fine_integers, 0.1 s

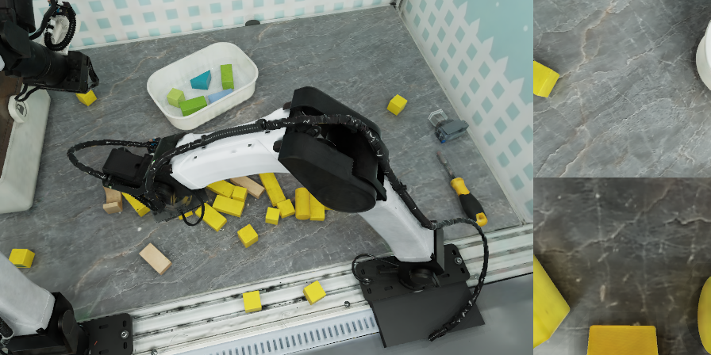R 232 101 19, 33 8 -94, 25 -97 0, 28. L 455 237 167, 49 -18 -85, -33 -94 1, 40. Camera -117 -3 701, 47 -10 -88, -21 -98 0
23237,10069,1874,-30310,-3798,-5276,2794,45458,23709,16652,28917,-4886,8168,3963

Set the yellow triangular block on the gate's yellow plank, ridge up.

23256,10101,2982,-30265,-3891,-5286,0,45451,23707,16654,28915,-4886,8168,3925
